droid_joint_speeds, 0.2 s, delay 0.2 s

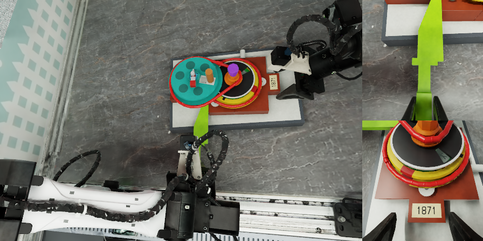R joints 15 107 63 -33 -45 -72, 313 -97 64, -3 71 -70, 100 4 -1, 71. L joints -93 83 39 -48 -37 -93, 95 104 56, 61 2 -79, 1 -100 -1, 18. Camera -1 3 712, 31 21 -93, 7 -98 -20

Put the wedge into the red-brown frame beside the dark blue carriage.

[0.06, 0.04, -0.04, 0.14, 0.02, 0.09, 0.23, 0.00, 0.00, 0.00, 0.00, 0.00, 0.00, 1.00]
